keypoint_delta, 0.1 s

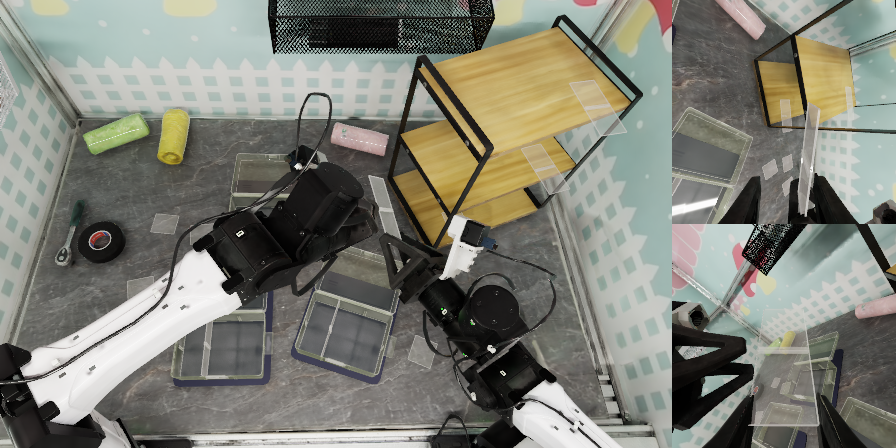R 117 606 297, -56 5 83, 61 70 37, 43. L 60 574 327, 50 63 60, 72 -68 11, 39. Camera 863, 4 88 47, 100 -4 0

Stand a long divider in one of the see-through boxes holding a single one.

R500500499528528517475467485 L498498498505494500499501500
